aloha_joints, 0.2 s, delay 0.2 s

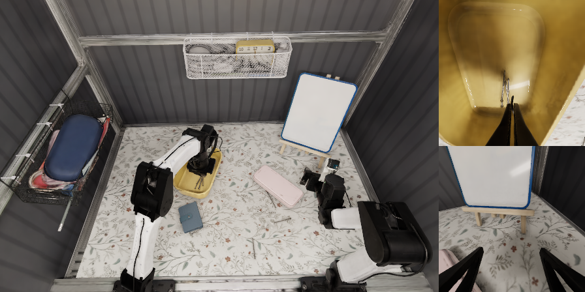R joints -3 91 21 50 9 11, 388 -343 90, 92 -19 -35, -25 -96 -13, 90. L joints -24 130 111 -69 -2 -9, 414 120 57, 4 0 -100, -26 -97 -1, 3. Camera -102 39 890, 62 1 -78, -1 -100 -2
[-0.426, 2.267, 1.944, -1.204, -0.033, -0.153, 0.03, -0.046, 1.587, 0.361, 0.878, 0.159, 0.184, 1.00]

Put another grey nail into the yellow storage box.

[-0.393, 2.278, 1.892, -1.075, -0.017, -0.088, 0.00, -0.046, 1.587, 0.361, 0.878, 0.159, 0.184, 1.00]
